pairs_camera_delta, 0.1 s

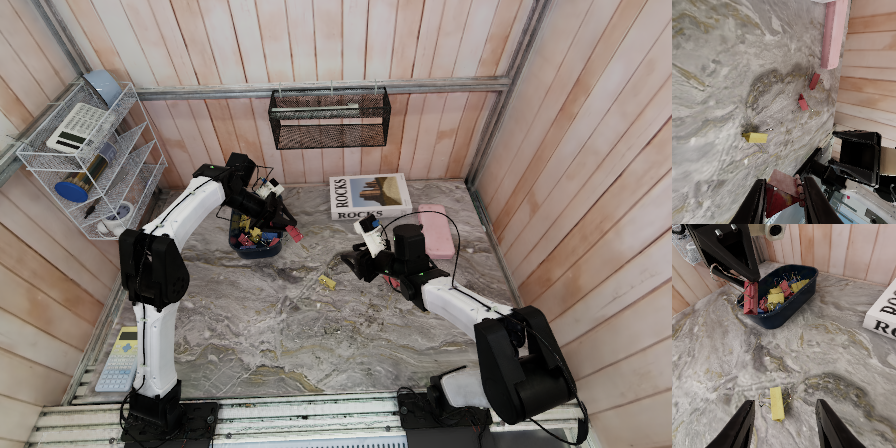R 39 74 839, -73 -15 66, 65 -43 63, 43. L -125 1 881, 78 42 47, 63 -48 -61, 24. Camera 857, -2 -64 -77

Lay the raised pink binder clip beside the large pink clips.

R: position x=-32 y=-31 z=-17 rotation rx=+11.4 ry=-9.9 rz=+11.0 grip=-1 | L: position x=+35 y=-11 z=-28 rotation rx=-2.7 ry=+10.9 rz=-9.6 grip=-12
